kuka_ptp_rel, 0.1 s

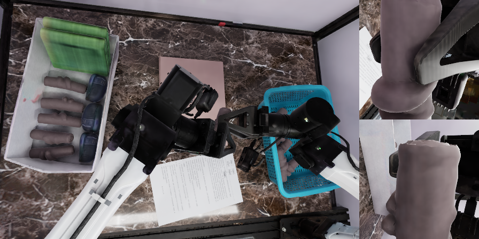R joints 37 107 73 18 -49 -100, 350 -6 237, 9 98 -18, 5 17 98, 32. L joints -36 113 108 -54 56 -37, 293 19 253, -26 -84 -48, -10 -47 87, 79. Camera 289 202 702, 13 -22 -97, -2 -98 22

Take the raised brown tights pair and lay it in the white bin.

R: GRIP(0.0)
L: PTP_REL {A1 -0.17, A2 -0.11, A3 -0.36, A4 0.60, A5 -0.11, A6 -0.13}
L: GRIP(79.6)
